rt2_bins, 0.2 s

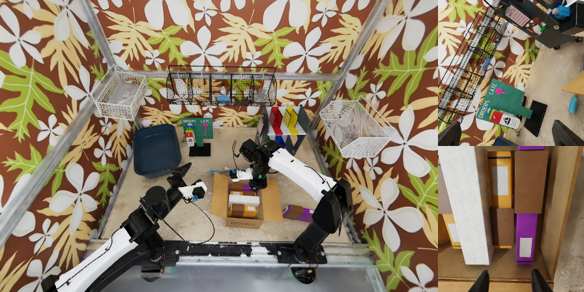R 238 -115 157, -3 1 -100, 100 -8 -3, 38. L 223 141 279, 84 -54 -9, -34 -40 -85, 82. Camera -130 44 880, 63 0 -77, 1 -100 1

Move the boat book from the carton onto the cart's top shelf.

0 131 132 127 128 128 129 153 128 128 128 128 128 128 27
